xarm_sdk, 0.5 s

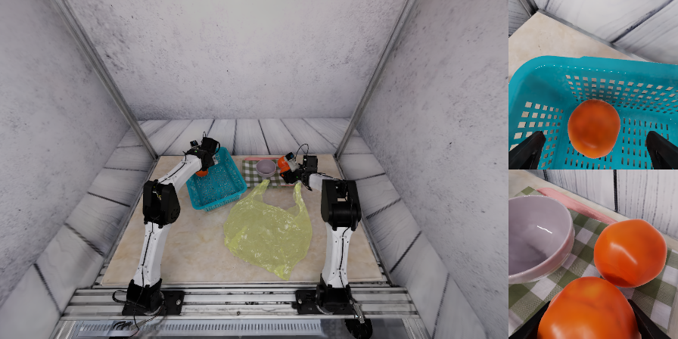R 577 -233 53, 67 46 -58, 58 -82 1, 69. L 594 234 106, 56 43 -71, 57 -82 -5, 94. Camera -62 -59 804, 66 0 -75, 0 -100 -1
right.set_servo_cartesian([576.6, -233.5, 53.5, 179.3, -54.2, 35.8])
right.set_gripper_position(618)
left.set_servo_cartesian([594.1, 233.9, 106.2, -175.8, -44.9, 31.5])
left.set_gripper_position(843)

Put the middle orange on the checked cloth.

right.set_servo_cartesian([573.7, -229.3, 52.3, 180.2, -55.2, 36.4])
right.set_gripper_position(446)
left.set_servo_cartesian([593.9, 234.0, 105.9, -175.7, -44.8, 31.4])
left.set_gripper_position(850)
